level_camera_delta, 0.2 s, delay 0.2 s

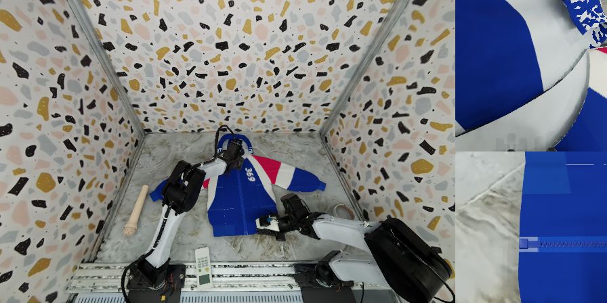R 143 759 210, -79 61 -5, -7 0 100, 10. L 58 758 581, 28 71 64, 92 -1 -38, 18. Camera 790, 1 76 65, 100 -1 0

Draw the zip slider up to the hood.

R500500500500500500490 L498503503500502501482
